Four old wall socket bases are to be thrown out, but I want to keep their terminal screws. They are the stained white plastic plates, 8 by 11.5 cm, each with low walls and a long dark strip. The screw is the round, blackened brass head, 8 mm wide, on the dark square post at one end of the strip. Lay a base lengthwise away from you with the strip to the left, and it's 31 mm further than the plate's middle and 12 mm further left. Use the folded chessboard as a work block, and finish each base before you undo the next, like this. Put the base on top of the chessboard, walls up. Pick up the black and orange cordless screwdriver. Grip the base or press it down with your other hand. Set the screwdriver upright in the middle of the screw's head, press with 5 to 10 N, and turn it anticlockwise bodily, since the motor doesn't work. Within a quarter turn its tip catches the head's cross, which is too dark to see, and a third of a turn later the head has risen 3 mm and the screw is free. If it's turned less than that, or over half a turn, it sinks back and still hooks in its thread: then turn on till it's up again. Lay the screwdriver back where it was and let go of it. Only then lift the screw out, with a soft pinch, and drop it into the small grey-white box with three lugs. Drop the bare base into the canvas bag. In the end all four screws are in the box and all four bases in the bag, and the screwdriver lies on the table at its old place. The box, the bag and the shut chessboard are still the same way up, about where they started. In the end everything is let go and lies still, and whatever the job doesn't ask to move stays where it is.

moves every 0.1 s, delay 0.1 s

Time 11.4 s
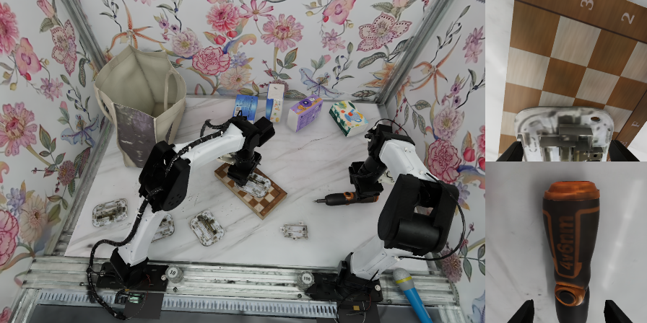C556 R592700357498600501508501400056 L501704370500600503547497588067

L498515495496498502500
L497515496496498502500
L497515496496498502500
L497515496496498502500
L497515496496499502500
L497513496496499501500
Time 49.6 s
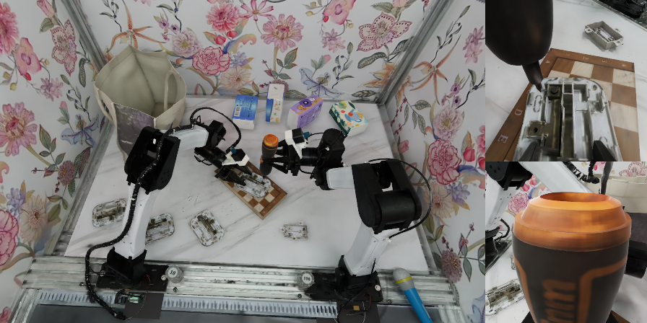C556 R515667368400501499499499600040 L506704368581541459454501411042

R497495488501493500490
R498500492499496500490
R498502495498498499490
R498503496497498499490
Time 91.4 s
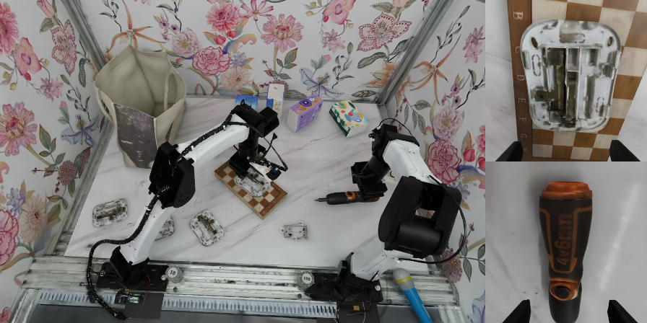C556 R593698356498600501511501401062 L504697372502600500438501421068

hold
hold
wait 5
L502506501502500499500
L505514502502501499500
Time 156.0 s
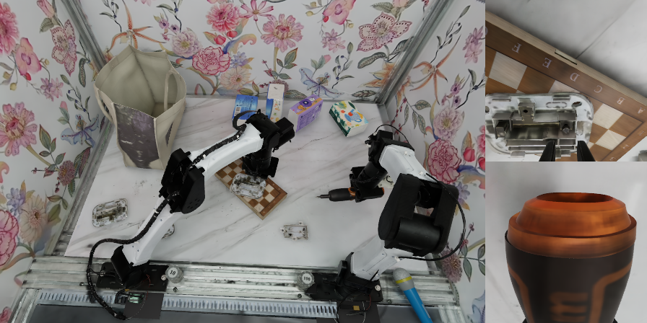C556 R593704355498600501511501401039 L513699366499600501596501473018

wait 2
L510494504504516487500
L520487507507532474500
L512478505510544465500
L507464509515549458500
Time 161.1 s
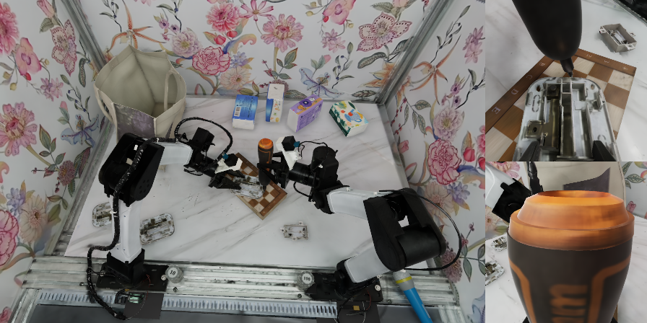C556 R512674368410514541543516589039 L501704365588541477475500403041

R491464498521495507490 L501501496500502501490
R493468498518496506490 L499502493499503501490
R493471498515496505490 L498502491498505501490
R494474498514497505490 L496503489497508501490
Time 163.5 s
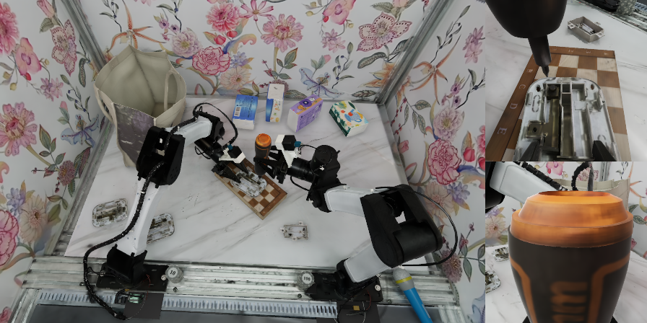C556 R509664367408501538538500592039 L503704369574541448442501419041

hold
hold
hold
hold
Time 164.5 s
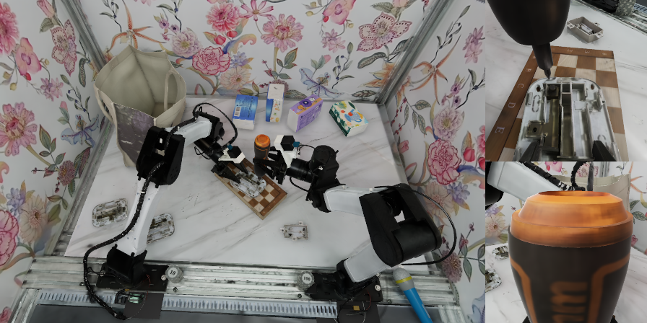C556 R509666368408503539539501592039 L502704369574541447442500418041

R498504501
R498503501
R498503501
hold
hold
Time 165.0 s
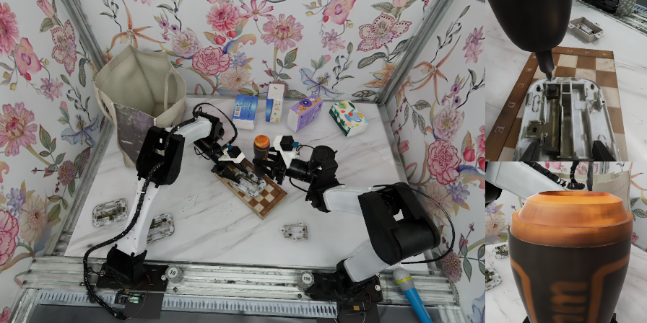C556 R509667368408504539539503592039 L502704369575541447442500418041

R499498501
R500497500
R500497501
R500498501
R500498501
R500498501
R500498501
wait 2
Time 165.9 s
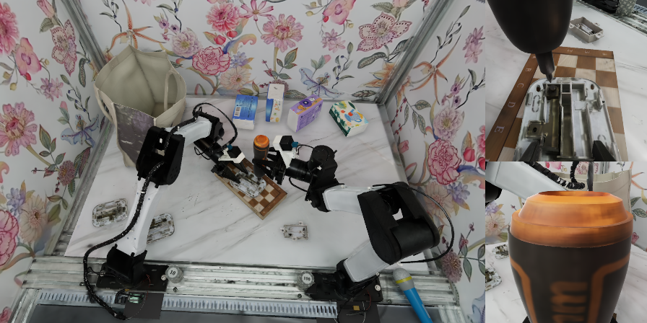C556 R508667368408504538539502592039 L502704369575541447442500418041

hold
hold
R499500500
R498500500
R498499500
R498499499
R498499499
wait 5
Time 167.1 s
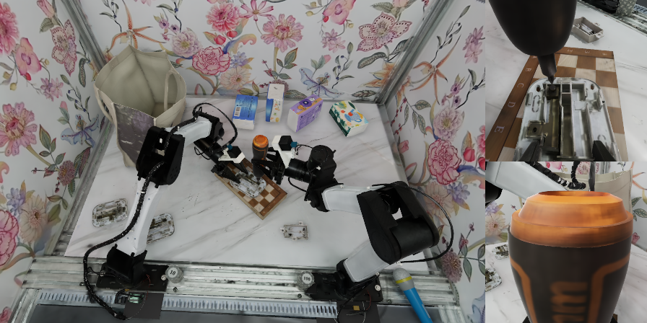C556 R508667368408504538539502592039 L502704369575541447442500418041

R500502501
R499506502498500500490
R499509502498500499490
R499511502497500499490
R499504501
R500502500499500500490
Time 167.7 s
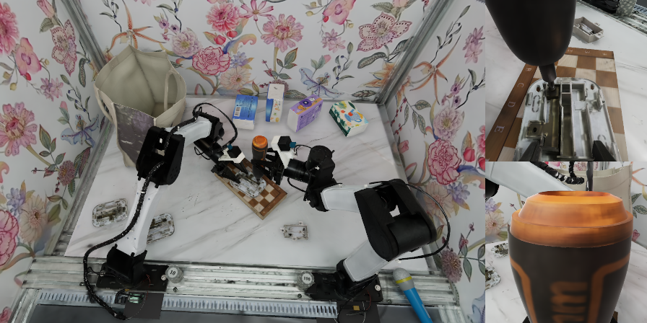C556 R508669369408505539539503592039 L502704369575541447443500418041

R500502500
R500502500
R500502500
R500502500
R500502500
R500502500
R500502499
R500502500
R500502500
R500502499
R500502499
hold
R500502499
R502515495496499498490
R503528491493499497490
R502531486491496496490
R501534482489493496490
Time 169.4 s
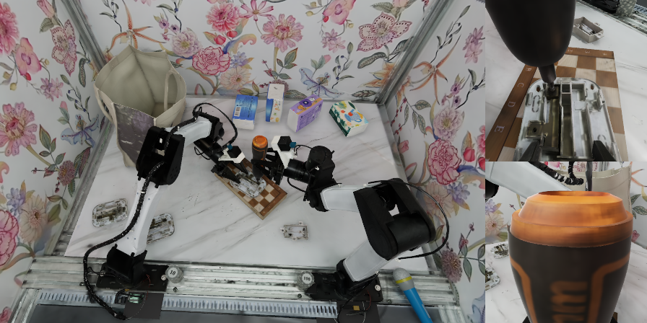C556 R508669368408503539539503592039 L502704369575541448443500418041

R502536481487488495490
R502538480486482496490
R503535481485476496490
R503532482485472497490
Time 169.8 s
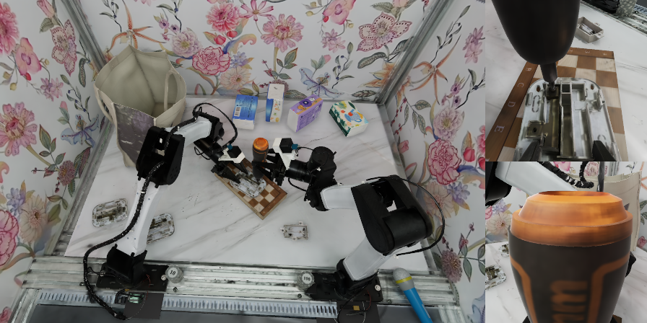C556 R508669367404501528528500596039 L502704369575541448443500418041

R504528484485470497490
R504525484487469497490
R504522488488471497490
R504519492489474498490
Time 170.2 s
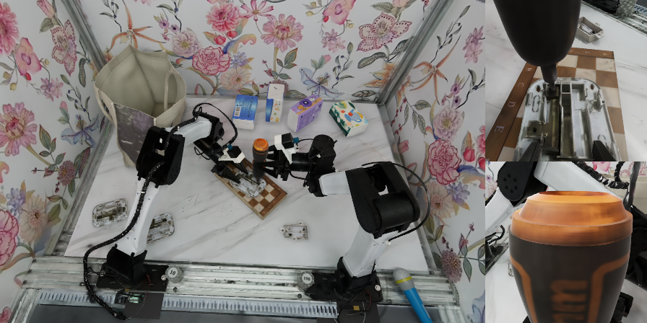C556 R508669365400501499499500600039 L502704369575541448443500418041

R504518496491480498490
R504517499492485498490
R503517499493492498490
R503516500494497498490
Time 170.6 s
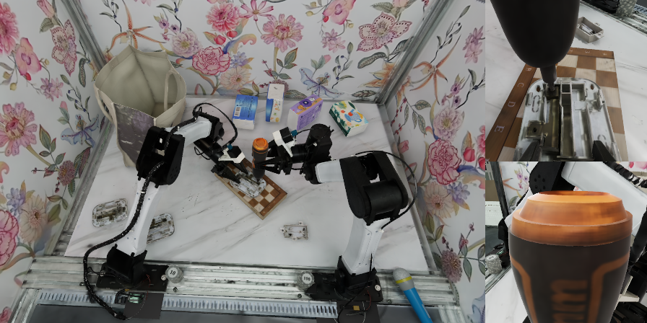C556 R508669364402501479480501598039 L502704369575541448443500418041

R502502498499500500490
R500487496504500501490
R500490497503500501490
R501493498
R502494499
R502493499
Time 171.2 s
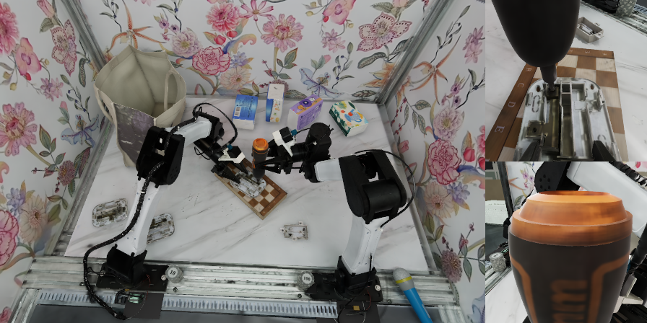C556 R508669364402501478478500598039 L502704369575541448442500418041

R502494500
R502494500
R501495500
R501495500
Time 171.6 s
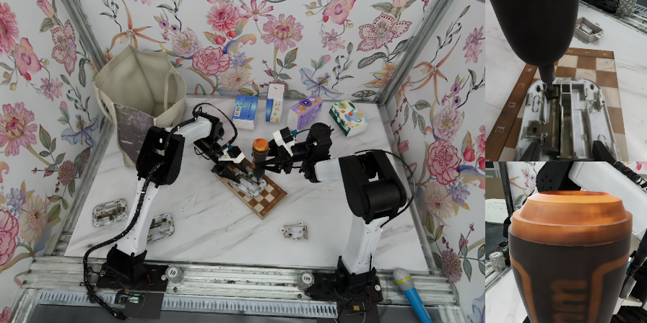C556 R508668364402501478478498598039 L502704369575541448442500418041

R501496500
R501496500
R501496500
R501497499
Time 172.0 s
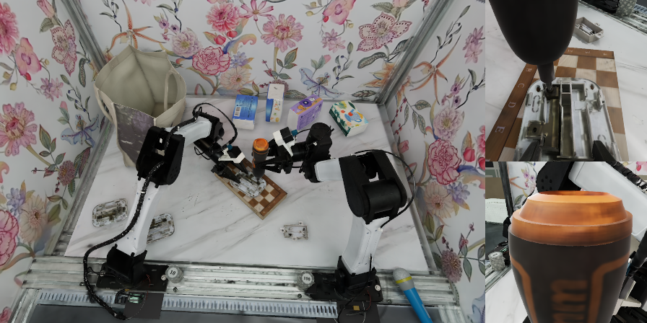C556 R508668364402501479479497598039 L502704369575541448442500418041

hold
hold
hold
R500502499
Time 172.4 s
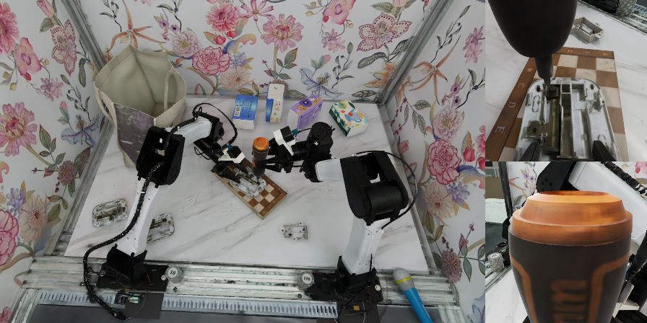C556 R508667364402501479479497598039 L502704369575541448442500418041

R500502500
hold
hold
R503493504492506498490 L500500500500500500514
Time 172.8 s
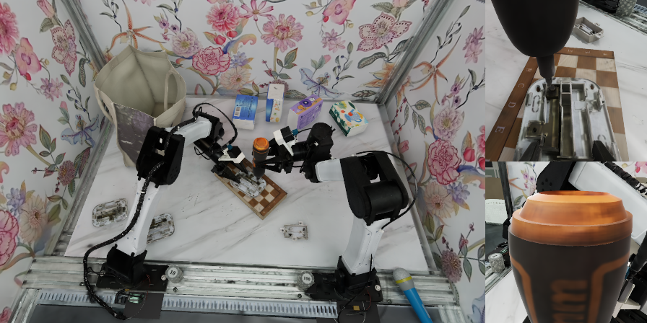C556 R508667363402501479479497598039 L502704369575541448442500418041

R505485508485511496490 L500500500500500500512
R522491506473523493490 L500499499498500501509
R538500504464533491490 L499497496495499502500
R550521500455539490490 L500488493491497508500
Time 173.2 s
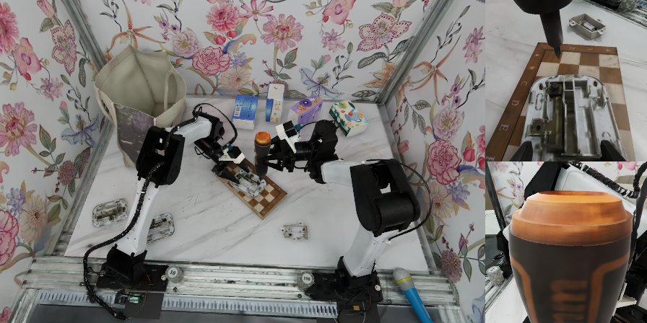C556 R513662363400502498498515599039 L503704370575542449442503418052

R552534500448541490490 L502479490488495513500
R551539500445542492490 L505472490486490525500
R552539498445542493490 L507466490485487536500
R553538496446543494490 L509469493486479546466
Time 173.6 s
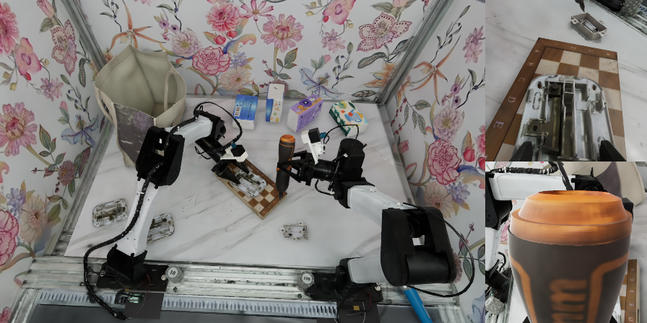C556 R528668362407515533536552577039 L503703369571548448447488416052

R553538494446543495490 L508476497487472553466
R554540493446543496490 L503485498487462556482
R555542491445543497490 L500491501490455556500
R557540492446544497490 L497491500494448554500
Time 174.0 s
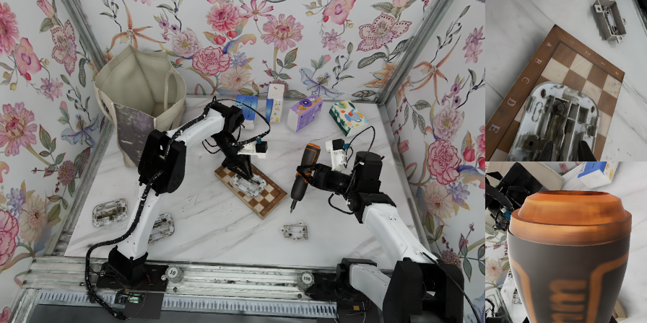C556 R545677361430541559562575521039 L508699367551574456478462410019

R557532494449544496490 L497487502500445551500
R559529494451545494490 L497482503506441547500
R560532492451545493490 L497478505511439543500
R561537487449546490490 L506479506516443532500
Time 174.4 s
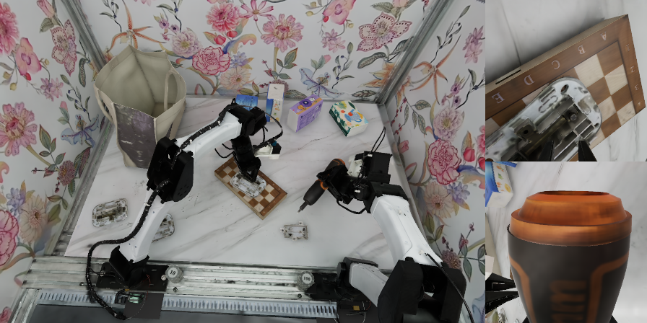C556 R563688360461574555559566454039 L510700366523594475538468413019

R562539483449546488490 L516482508519449523500
R559537485452542486490 L509501503514462518500
R557536486455538486490 L499518498507472515500
R544528489464528488490 L489522498502482512500
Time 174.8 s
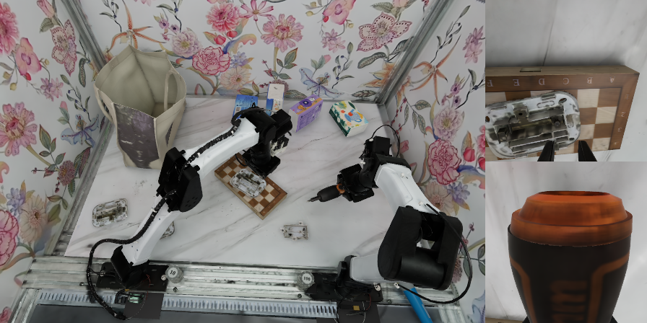C556 R582701358488596524532526409039 L516695366509600499574492433019

R532521489472520491490 L488517503501488508500
R517510488481512495490 L493506507503492504500
R508504487487507498490 L496502506503494502500
R502501487490503500490 L496502505502496502500
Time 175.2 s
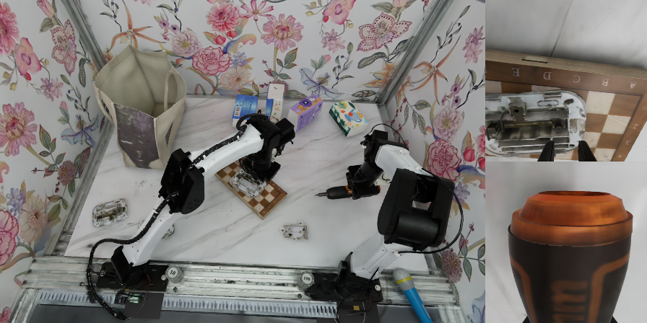C556 R593708359500600503512503401039 L514700365502600500581499441019

R500501488491501501490 L496502504501497502500
R500501489492501501490 L497501503
R500501490493500501490 L497501503
R499501491493500501490 L498501502
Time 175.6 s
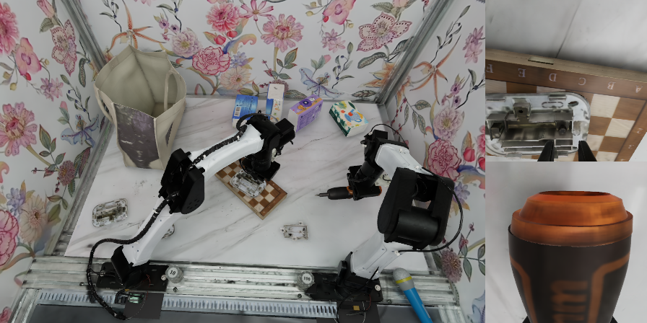C556 R593707358501600500511500401039 L514700366500600501582500442019

R499501491494500501490 L498501501
R499501494496500501490 L499500500
R499501496
R499500498
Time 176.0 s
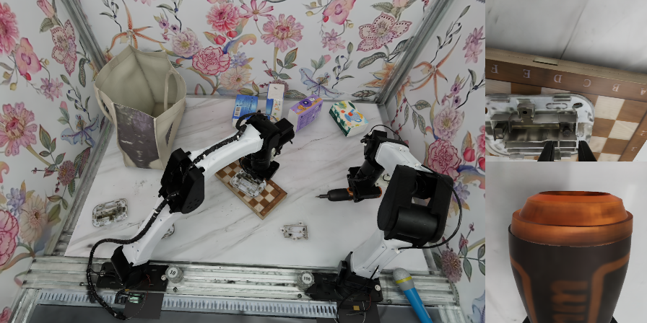C556 R593708356500600496511496401039 L513700366500600501582501443019

hold
hold
hold
hold
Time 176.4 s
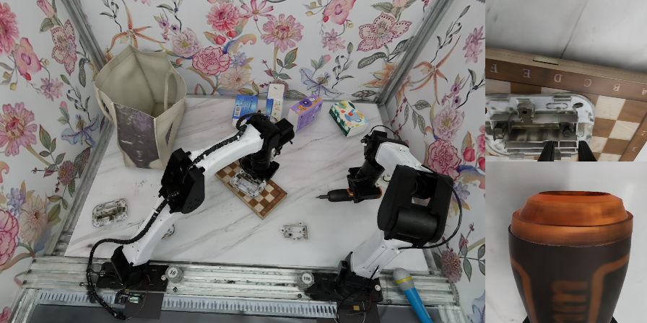C556 R593708356499600495511495401039 L513700366500600501582501443019

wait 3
R500506502501500500490 L502504502501500499500
R500511503502500500490 L502508504
R499516502 L502509504
R498519498 L501511503
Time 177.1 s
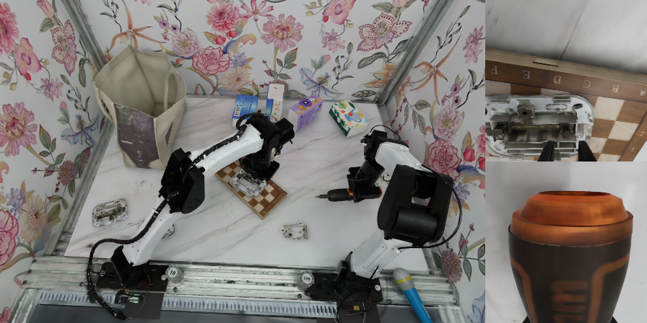C556 R593709357500600497511497401039 L514700366500600501582501443019

R498519496 L500512501
R499516497 L499512500
R499513498499500501490 L499508500
R498512496 L501503501
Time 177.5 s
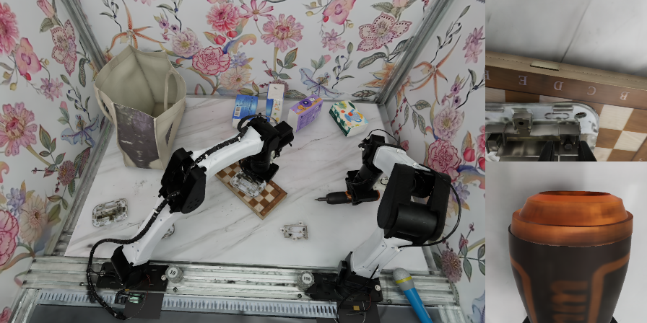C556 R593712356500600496511496401039 L513704366499600500582501443019

R498508497499500501524 L502499502
R498504497500500500524 L501498502
R498503494498500501521 L501498501
R497503490496500501500 L501498501
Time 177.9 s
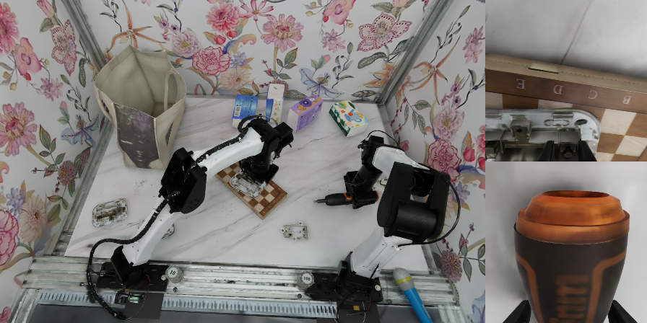C556 R593713356500600496511496401061 L513705366499600501582501443019

R497493489495500501500 L501497501
R496484490495500502500 L500497501
R498473495497500501500 L500497501
R498466500500500500500 L500497501
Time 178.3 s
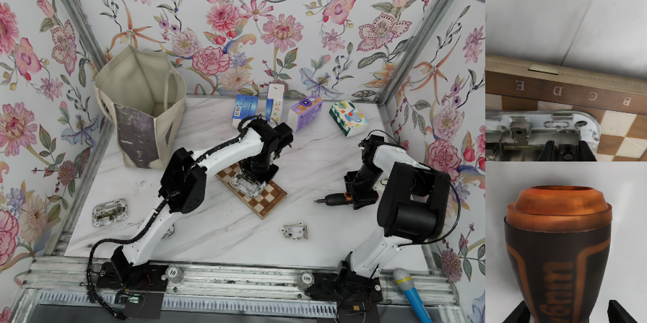C556 R593711355499600493511493401061 L513705366500600501582501443019

R499466502502500500500 L500497500
R499469503503500500500 L500497501
R499481499 L500497501
R497491495 L500497500
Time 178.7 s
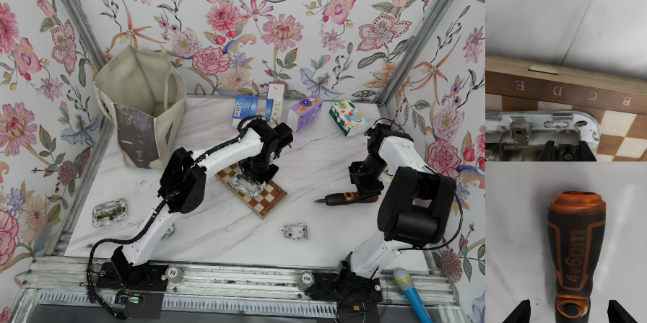C556 R593701358500600497511497401061 L513705366500600501582501443019

R497497493 L500497500
R497498495 L500497500
R498498496 L500497500
R498498497 L500497500
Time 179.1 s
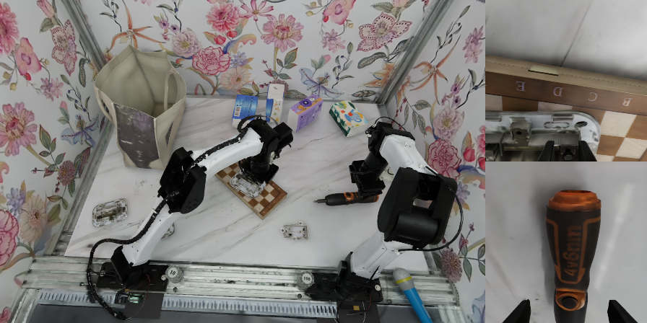C556 R593700357499600496511496401061 L513705366500600501582501443019

R498499497 L500498500
R498500497 L500498500
R498502497
R499503497
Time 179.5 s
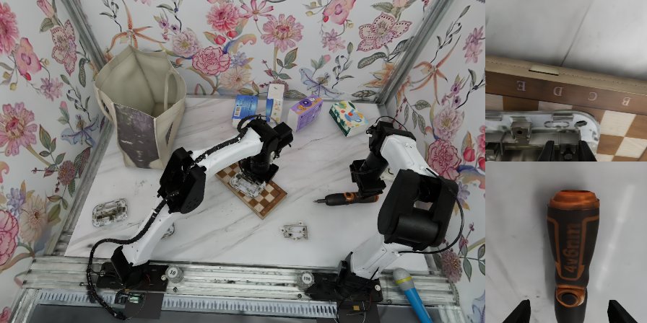C556 R593699357500600497511497401061 L513705366500600501582501443019

R499503498
R499502499
R499502499
hold
hold
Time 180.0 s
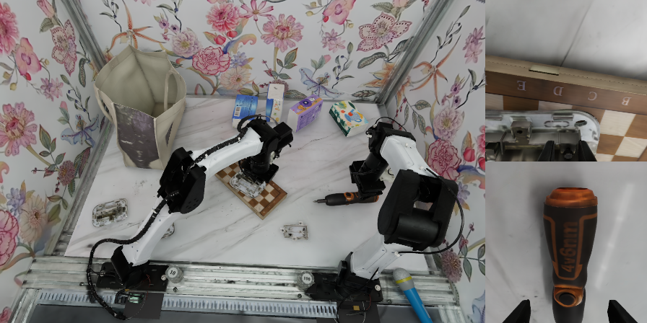C556 R593699356499600496511496401061 L513705366500600501582501443019

hold
hold
hold
hold
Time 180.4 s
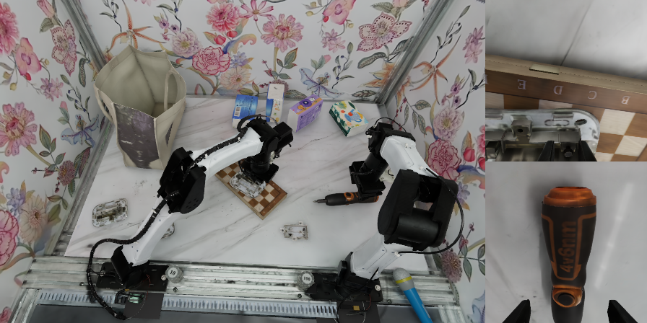C556 R593699356499600496511496401061 L513704366500600501582501443019

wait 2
L500500499
hold
L500500499499500500487
L500501499499500500487
L500501499499500500495
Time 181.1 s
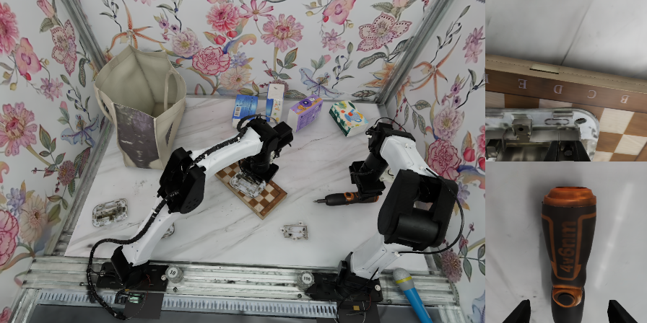C556 R593699356499600496511496401061 L513704366500600502582501443006

L500502499
L500502499
L500502499
hold
L500502499
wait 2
L501498500500500500500
L501494500501500499500
L501489501502500498500
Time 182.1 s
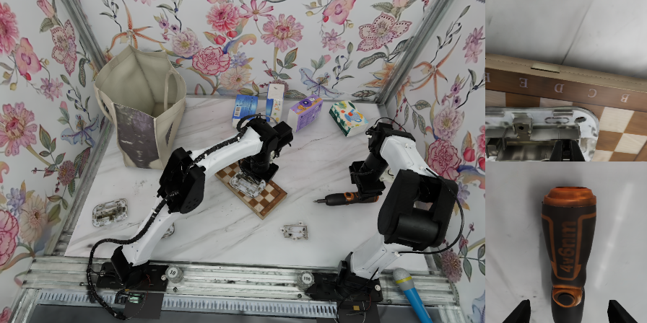C556 R593699356499600496511496401061 L513703366500600502582501443006

L501485501503500497500
L502480501504500496500
L502476501504500496500
L501482501503500497500
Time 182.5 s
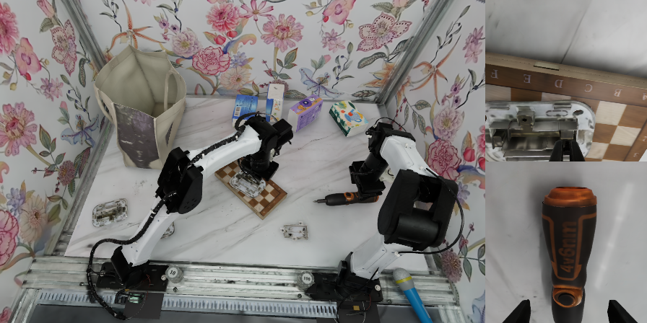C556 R593699356499600496511496401061 L514699367503600504582500443006

L501490500
L501495500
L501496500
L501496500
L501496500
L501496500
L501497500
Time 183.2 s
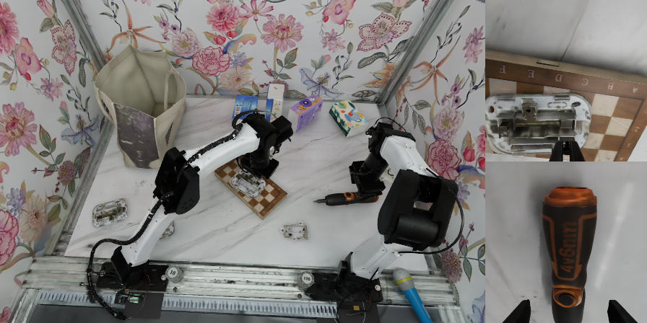C556 R593699356499600496511496401061 L514697367504600505582499443006

L501498500
hold
L501502500
L501502500
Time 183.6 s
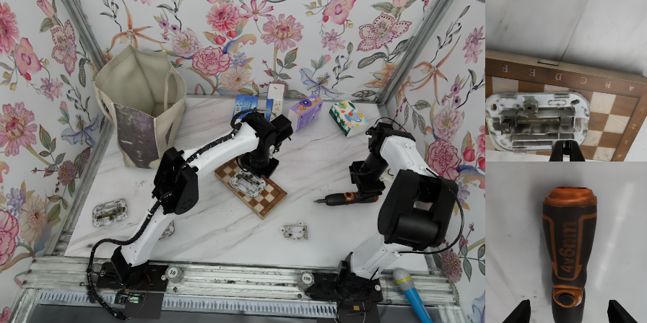C556 R593699356499600496511496401061 L514696367505600505582499443006

L501502500
L501502500
L501502500
L501502500
L501502500
L500502500
L511503492502502499500
L522503485504504498500
L536505463505510497500
L548502444507514497500
L556500433507517496500
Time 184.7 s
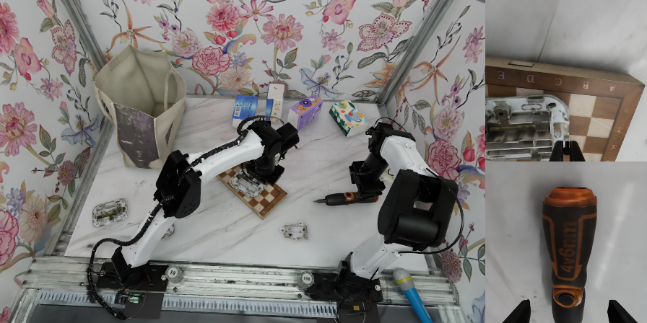C556 R593699356499600496511496401061 L521700357506600506577499436006

L561499434508517494500
L554505444507514493500
L548513453507512493500
L528523472504506498500
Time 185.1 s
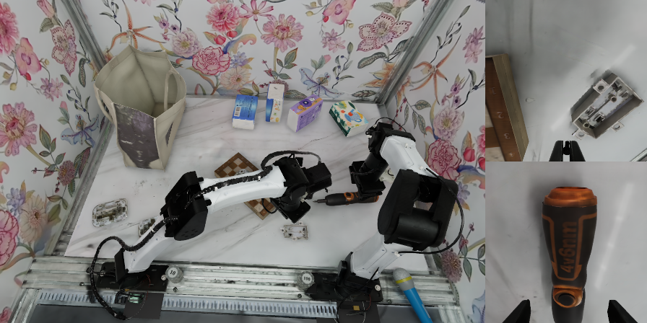C556 R593699356499600496511496401061 L539699331515598509560498420006

L510533488503502502500
L499531501502499504500
L496528505501498505500
L499519506501498503500
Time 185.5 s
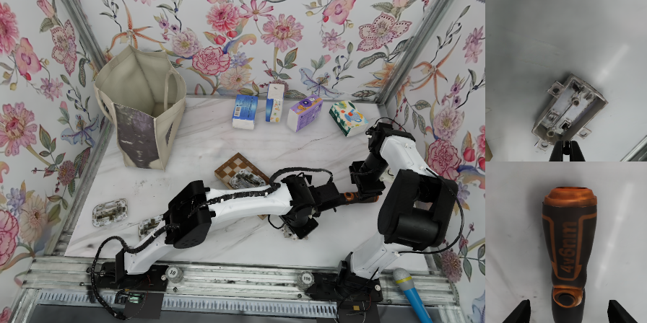C556 R593700356499600496511496401061 L542703327516598510558499418006

L500515505501498502500
L499515505501498503500
L498515505501498503500
L498514504501498503500
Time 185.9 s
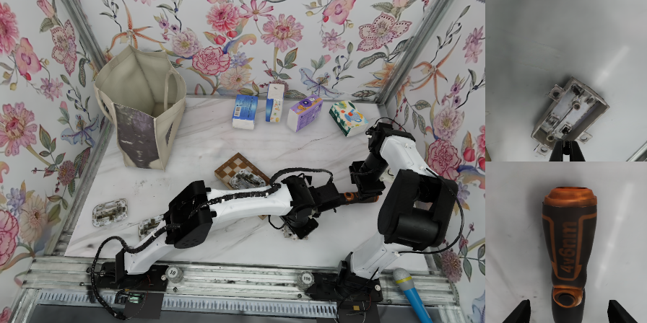C556 R593700356499600496511496401061 L542704327517598511558499419006

L498510503
L498505502
L499501501
hold
